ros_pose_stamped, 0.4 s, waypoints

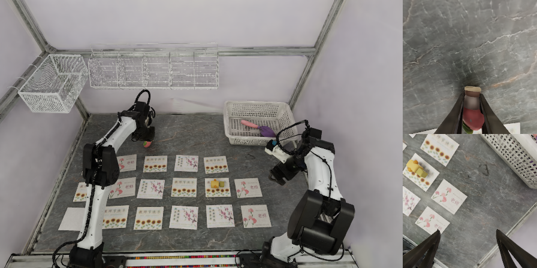R 299 -376 142, 25 22 -94, 64 -76 -1, 91. L 553 195 34, 31 -4 -95, -10 -99 1, 26. Camera -109 -56 883, 63 -2 -78, -2 -100 1
right_pose: {position: {x: 0.2985, y: -0.3765, z: 0.1424}, orientation: {x: -0.926, y: -0.338, z: -0.158, w: 0.063}}
right_gripper: {position: 0.0911}
left_pose: {position: {x: 0.5530, y: 0.1951, z: 0.0344}, orientation: {x: 0.986, y: -0.050, z: 0.157, w: 0.014}}
left_gripper: {position: 0.0257}

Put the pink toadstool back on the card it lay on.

right_pose: {position: {x: 0.2983, y: -0.3766, z: 0.1422}, orientation: {x: -0.926, y: -0.338, z: -0.158, w: 0.062}}
right_gripper: {position: 0.0918}
left_pose: {position: {x: 0.5766, y: 0.1935, z: 0.0822}, orientation: {x: 0.972, y: -0.045, z: 0.229, w: 0.016}}
left_gripper: {position: 0.0213}
